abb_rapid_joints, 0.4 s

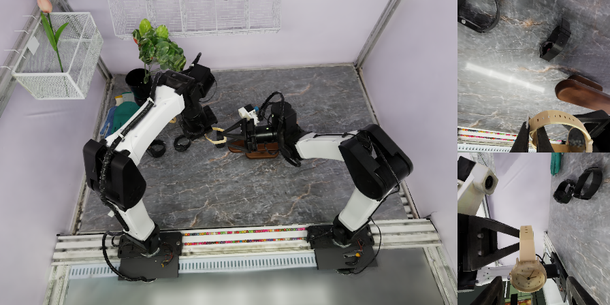R joints 32 102 48 38 -56 76, 290 39 166, 2 99 -15, -1 -15 -99, 63. L joints -30 103 97 -78 7 -55, 300 110 173, 3 -17 -98, 43 -89 17, 5. Camera -110 40 841, 46 0 -89, -4 -100 -2
T_ROB_R: MoveAbsJ [31.9,102.0,47.7,37.6,-56.3,76.1], vmax, fine, tool0;
T_ROB_R: g_MoveTo 63.0;
T_ROB_L: MoveAbsJ [-29.8,102.5,97.0,-77.5,7.4,-55.4], vmax, fine, tool0;
T_ROB_L: g_MoveTo 5.4;

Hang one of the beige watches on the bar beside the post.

T_ROB_R: MoveAbsJ [32.3,102.4,48.0,40.3,-53.7,77.6], vmax, fine, tool0;
T_ROB_R: g_MoveTo 61.7;
T_ROB_L: g_MoveTo 0.0;
